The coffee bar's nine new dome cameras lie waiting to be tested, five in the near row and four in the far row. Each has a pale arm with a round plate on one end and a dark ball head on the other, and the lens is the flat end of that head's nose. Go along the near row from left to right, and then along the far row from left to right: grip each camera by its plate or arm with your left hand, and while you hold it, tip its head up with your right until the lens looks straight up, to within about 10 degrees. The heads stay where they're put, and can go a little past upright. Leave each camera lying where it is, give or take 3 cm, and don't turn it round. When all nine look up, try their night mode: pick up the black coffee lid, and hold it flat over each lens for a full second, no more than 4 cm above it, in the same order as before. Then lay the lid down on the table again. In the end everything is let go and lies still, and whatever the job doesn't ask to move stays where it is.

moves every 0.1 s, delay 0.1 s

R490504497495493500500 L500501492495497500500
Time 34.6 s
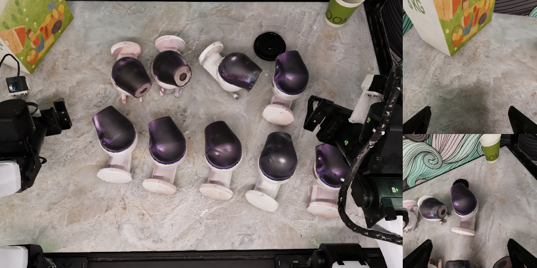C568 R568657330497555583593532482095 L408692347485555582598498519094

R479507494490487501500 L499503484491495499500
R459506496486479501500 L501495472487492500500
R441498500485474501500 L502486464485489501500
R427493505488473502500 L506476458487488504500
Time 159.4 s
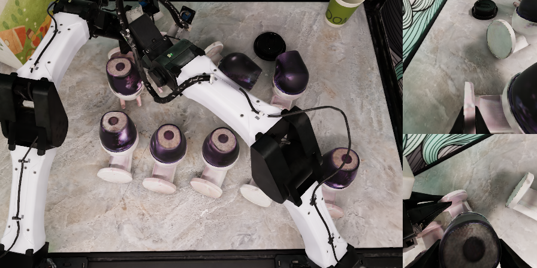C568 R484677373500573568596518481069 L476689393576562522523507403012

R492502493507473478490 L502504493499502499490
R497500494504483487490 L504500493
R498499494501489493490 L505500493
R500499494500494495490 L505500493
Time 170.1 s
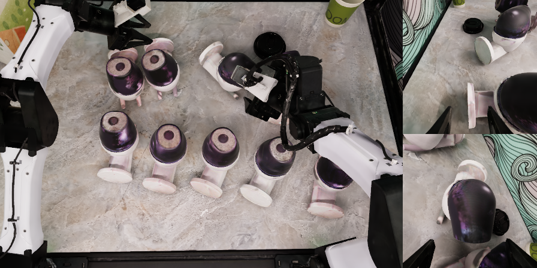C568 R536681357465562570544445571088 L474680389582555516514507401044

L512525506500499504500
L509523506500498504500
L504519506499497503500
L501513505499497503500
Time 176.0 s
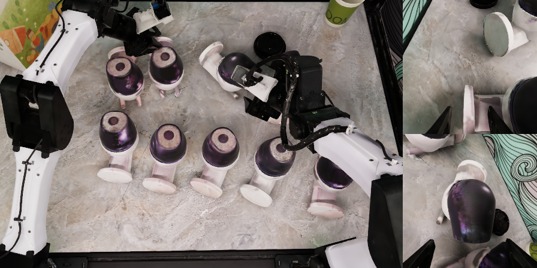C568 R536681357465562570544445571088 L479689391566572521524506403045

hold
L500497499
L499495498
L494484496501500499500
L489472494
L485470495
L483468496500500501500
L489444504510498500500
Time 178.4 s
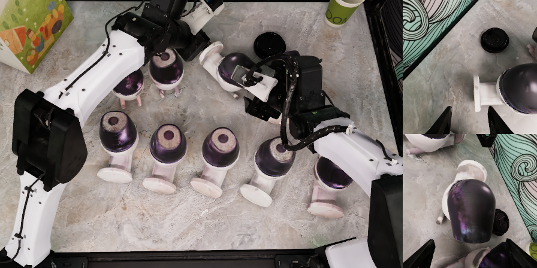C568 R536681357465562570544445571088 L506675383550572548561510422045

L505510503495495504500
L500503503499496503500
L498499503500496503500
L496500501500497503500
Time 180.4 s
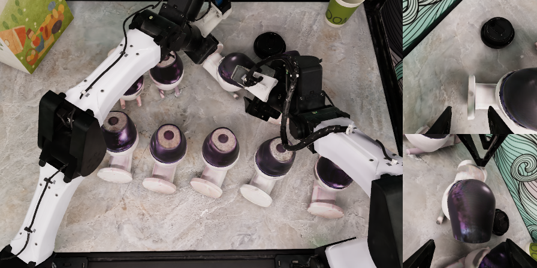C568 R536681357465562570544445571088 L509680384544577545565507425045

L500494500
L500494500
R499501506501500500500 L502499503501501499500
R497501513503501499500 L505503506502501498500
R496505518503501499500 L507509508503502498500
R496507519503501499500 L508516509502502498500
R497509516 L507524508
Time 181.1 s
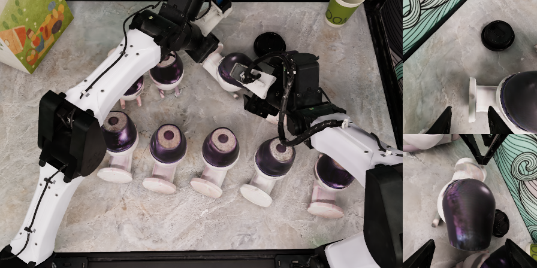C568 R535684361466563570544445571088 L510679386546575548565508425045

R497509513 L505533506
R497508509501500500500 L503539503496501502500
R497506506 L501544501495501503500
R498501504 L500541499494501504500
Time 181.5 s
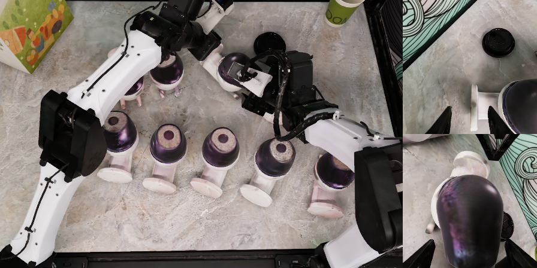C568 R535688363467564570544445571088 L511680387547573549565509425045

R498499503 L500534499495501503500
R498499502 L500529499496501503500
R498500502 L500526500496501502500
R498500501 L500526499496501502500
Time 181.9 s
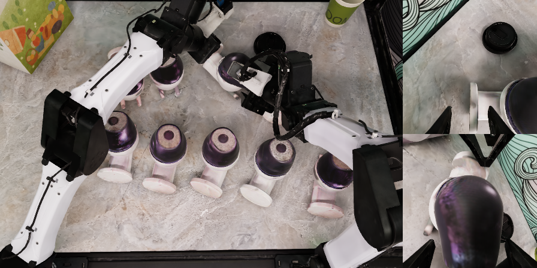C568 R535688364467563570544445571088 L511683387546574548565508425045

R498500501 L500526499497501502500
L500523500497501502500
L500516500
L500508500
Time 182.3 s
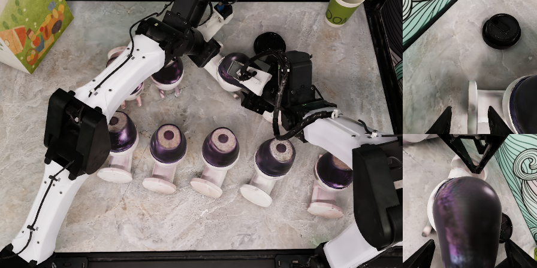C568 R535688364467562571544444570088 L511688387545576546565507424045

hold
L501493501
L501493501
L501493501
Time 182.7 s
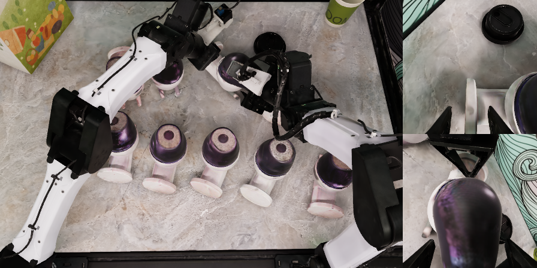C568 R535688365467562571544444570088 L511691386545578544564506424045

L500493501
L500493501
L500493501
L501493501
L501493501
L500494501
L500497500
hold
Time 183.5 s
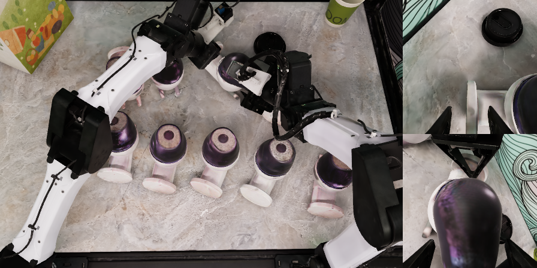C568 R535688365467562571544444570088 L511690387545577545564507424045

hold
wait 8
R500501500499499499461 L500498500500500500460
R500501500500498498461 L500498500500500500460
R500505497498498497480 L500497500501500500476
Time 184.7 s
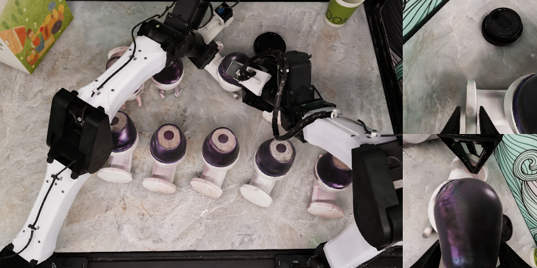C568 R535688364467562571544444570067 L511690386546577545564506423018

R501508494496497496485 L500497502502499500489
R505513487489493488485 L499496502502499499489
R509518481482488480485 L499496502502499499489
R513515478476480467490 L498500502
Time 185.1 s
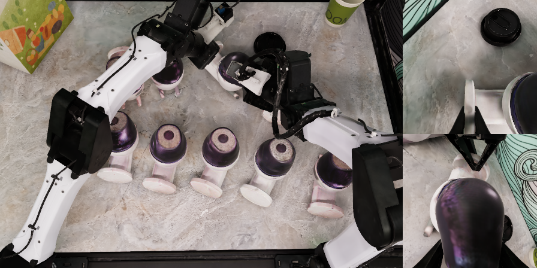C568 R535688365467565569541444572065 L511690386546577544564506423012

R516513476472474458490 L499503501501499500490
R516507481472470450490 L499504501
R517501486475468445490 L499504500
R512497491481469445490 L499503500
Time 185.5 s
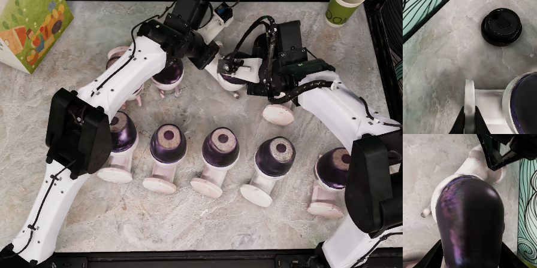C568 R535684367481583553503447585065 L511690386546577545565506424012

R508493496487470446490 L499503500
R501494499492476458490 L500503500
R494495502497481470490 L500503500
R497498500498488483490 L500503500
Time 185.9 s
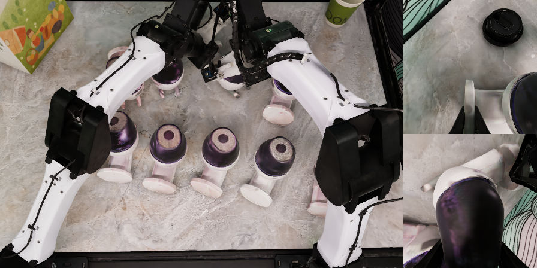C568 R533680370509589546459461583065 L511690387546577545565506424012

R500500499498492491490 L500503500
R501501499497495495490 L500503500
R501501499497496497490 L500503500
R501501498497496497490 L500503500
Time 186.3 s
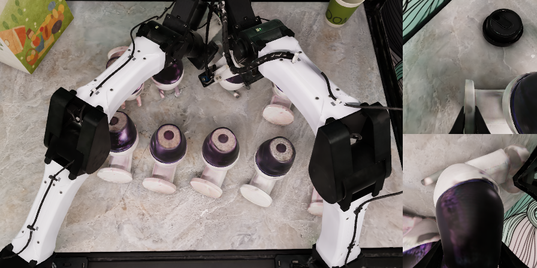C568 R532679370514587547452465580065 L511690386546576546565506424012

R501501498497496498490 L500503500
R501502498497497498490 L500503500
R501502497498498498490 L500503500
R501502497 L500502499
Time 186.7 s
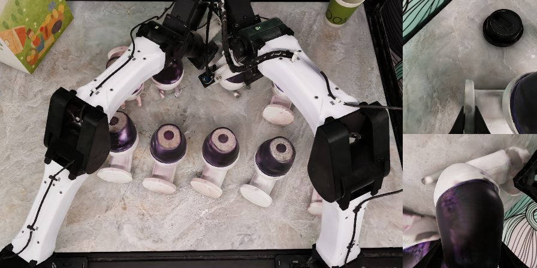C568 R532679370514587546449466579065 L511690387546576546565506424012

R501502497 L500503499
R501502497 L500502499
R502502497 L500502499
R502502497 L500502499
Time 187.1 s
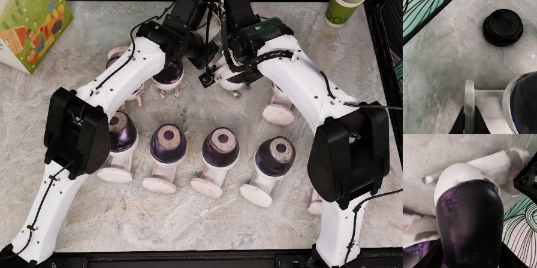C568 R532679370514588546448467579065 L511690387546576546565507424012

R501503495497499500516 L500502499
R500505492495499500516 L500502499
R498506491490496505513 L500502499
R495504493487494512500 L499503499498498500490
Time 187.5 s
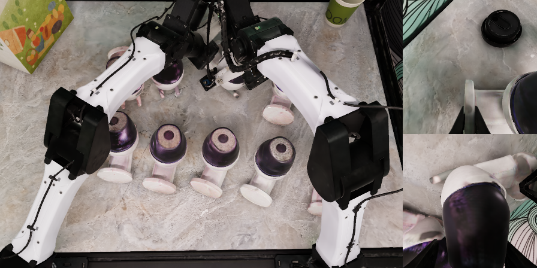C568 R532680369515589543446470579079 L511690387547576546563508423012

R492503490480493522500 L498503499497498500490
R493502486476494529500 L498503499497498500490
R493500484472501534505 L498503499497498500490
R491498481468507536505 L498503499497498500490
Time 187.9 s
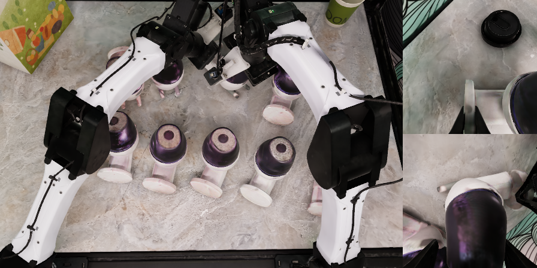C568 R531680368495596528447474581081 L511690387547576546563508423012

R489495487467515539500 L499503499
R487491492468521541500 L499502499
R487487499472525542500 L500502500
R487484504475528542500 L501502501
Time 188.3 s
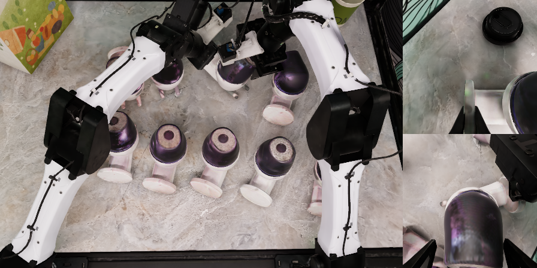C568 R531680369464593505465482592084 L510690386545577545564507424012

R487481505481525540500 L502502502
R488478507486523539500 L502502502
R491490501488518530500 L502502502
R495493497490515521500 L501502502
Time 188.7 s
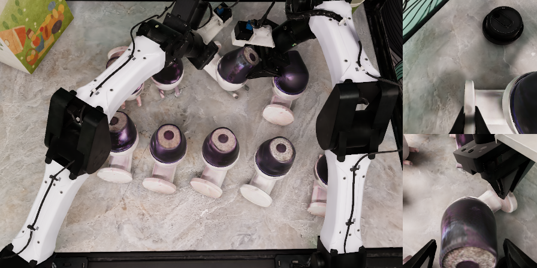C568 R531682369435576497492497600084 L510690386545577545565507424012

R495481501497510514500 L502502501
R495472505502507510500 L501502501
R495470506504504507500 L501502501
R496472504504503506500 L501502501
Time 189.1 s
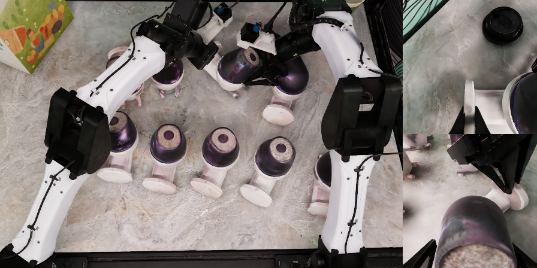C568 R530685368428569496500506600084 L511690386545577545565507424012

R497473503504503505500
R497474503504503505500
R498477503504503504500
R499486502502502502500
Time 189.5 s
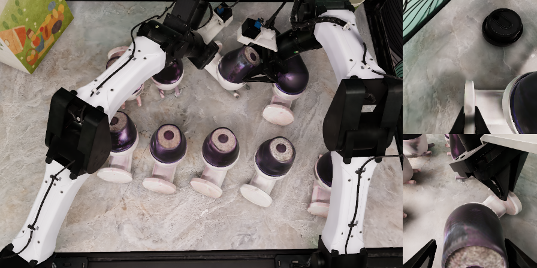C568 R529679369425566500502502600084 L511690387546577545565507424012

R500498501
R501506500
R501507500
R501507500
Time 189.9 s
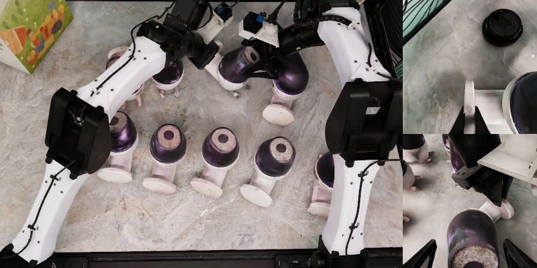C568 R529677369424565501503501600084 L511690387546576545565507424012

R501506500
R501506499
R501506499
R501506500
R501505500
R501505500
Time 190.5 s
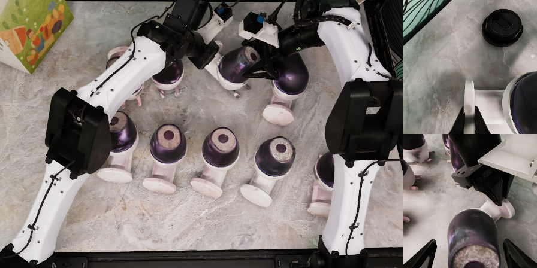C568 R529677369424565501503502600084 L511690387546576545565507424012

R502506502499500504500
R502507504499501508500
R502507503499501507500
R501504501500500504500
R498499500501499502464
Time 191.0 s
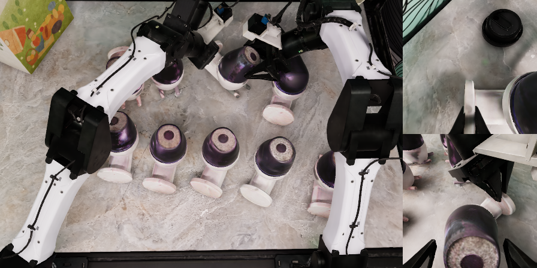C568 R531680369422563501505505600084 L511690387546576545565507424012

R496497500501499502464
R497498499501499501481
R498499499500499500485 L498501499
R497496497499500493485 L498501499
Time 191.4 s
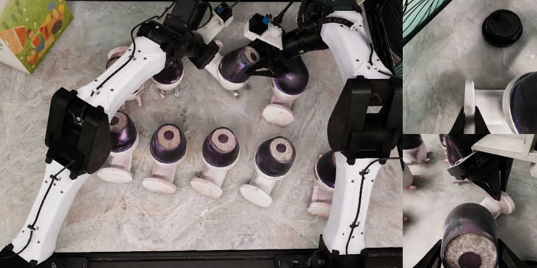C568 R531680370422563502506504600065 L511690387546576546564507424012

R497494496499500485485 L498501499
R497496496498500476490 L499501499
R497500496497501469490 L499501499
R494497498499501474490 L499501499
R492495501502500482490 L499501499
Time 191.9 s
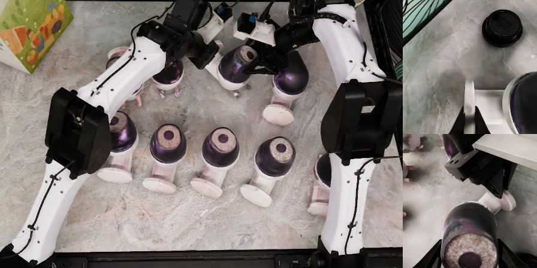C568 R530679370436577501506503600065 L511690387546576546564507424012

R493496501502500490490
R495496501502499495490
R495497501501499497490
R496496501
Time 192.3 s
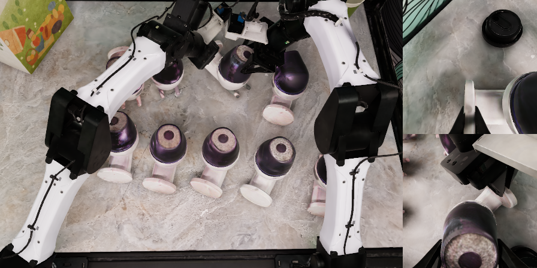C568 R529679370444583502507502600065 L511690387546576546564507424012

R496496501
R496497501
R496497501
R496497501
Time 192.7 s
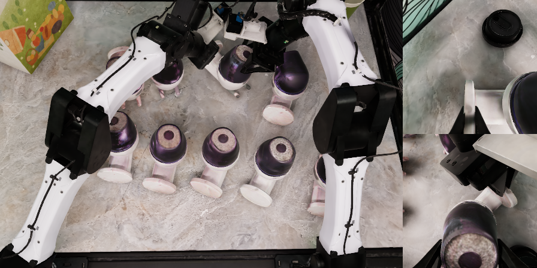C568 R529679370446584502507502600065 L511690387546576546564507424012

R497497500
R497497500
R497497500
R497497500
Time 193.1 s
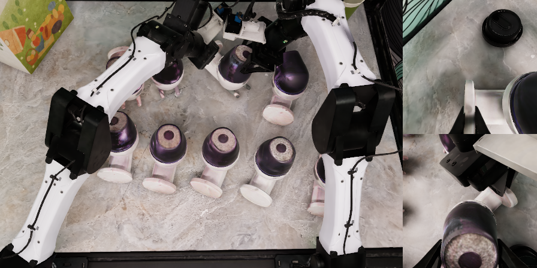C568 R529679369447584501507503600065 L511690387546576545564507424012

R498497501
R498498501
R498497501
R498498501
R498498501
R498497501
R498498501
R498498501
R498498501
R498498501
R496496504503500503521
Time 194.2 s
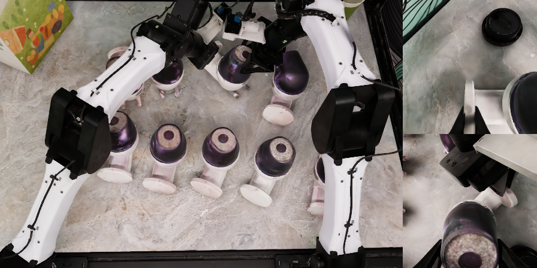C568 R528679369447585501507503600065 L511690386546577545564506424012

R494494507504500504521
R493484510507502513516
R499476509508505519500
R505481503505505525500
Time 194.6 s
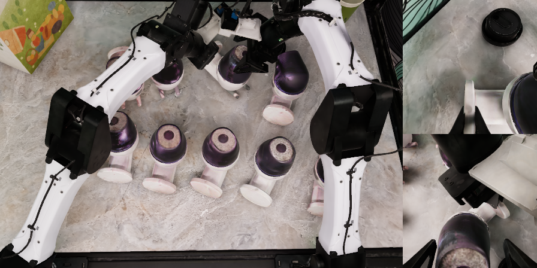C568 R523677371439579504504498600084 L511690386546577545564506424012

R510484501505504529500
R514497498500504523500
R514511495495504516500
R510509495495503508500
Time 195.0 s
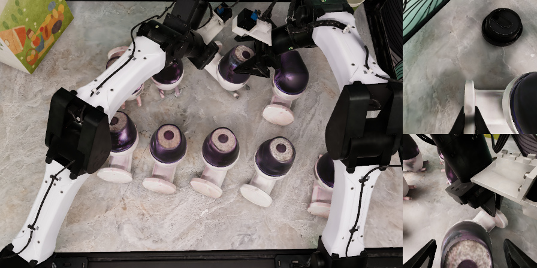C568 R525675371420560507508498600084 L511690386546577545564506424012

R508505496496503503500
R508504497496503500500
R509505497496503499500
R509506496495503498500
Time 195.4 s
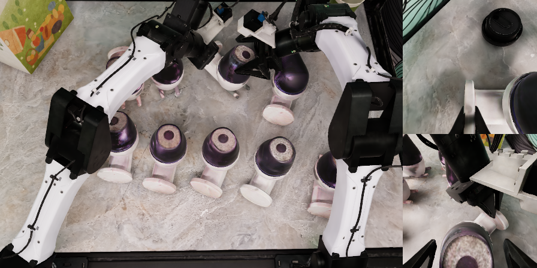C568 R525676371417555507508499600084 L511690386546577545564506424012

R510507496495503498500
R508506496495503498500
R507505496496503498500
R506502498497502498500
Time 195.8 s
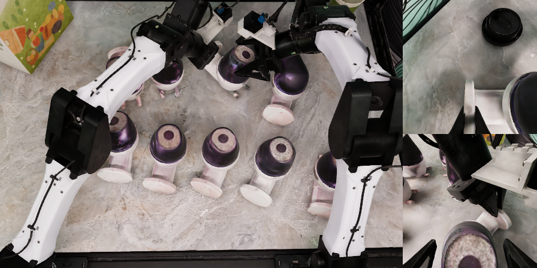C568 R525677370417555506508501600084 L511690386546577545564506424012

R505499499
R503497501
R501496502
R501496502
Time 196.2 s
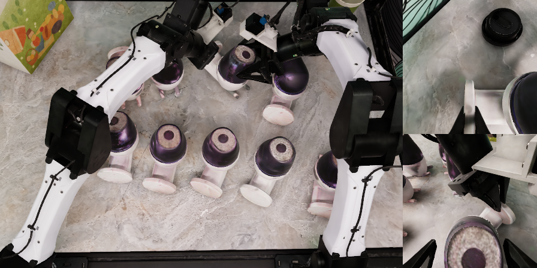C568 R526678369417556505510505599084 L511690386546577545564506424012

R500495503
R500495502
R500496502
R500497501
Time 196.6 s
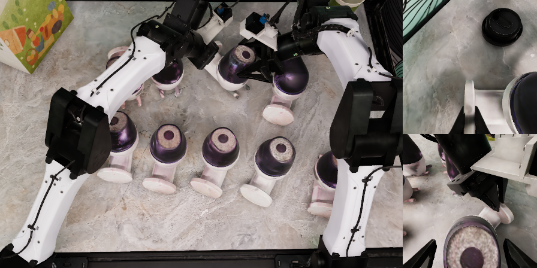C568 R526678369418556506510504599084 L511690386546577545564506424012

hold
hold
hold
hold
R500501500500500500464
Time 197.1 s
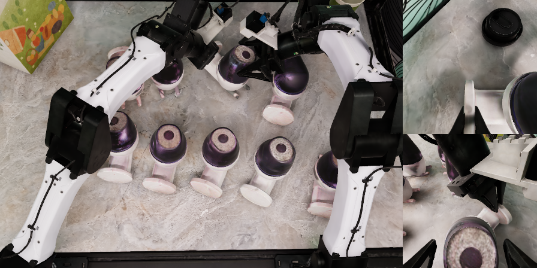C568 R526677369418556506510503599084 L511690386546577545564506424012

R500501500501500500464
R501502499500500499481
R501504499499500498485
R500505497498501492485
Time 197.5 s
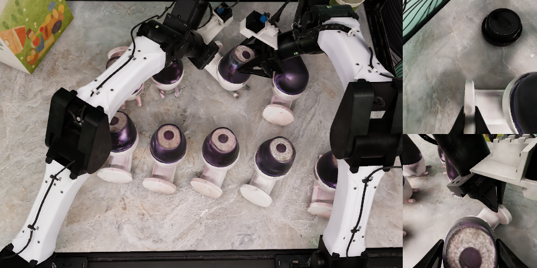C568 R526677369418557507510503599065 L511690386546577545564506424012

R499506495496501486485
R499507496496501478490
R500509497496501473490
R498505500498501479490
R496502502500500486490
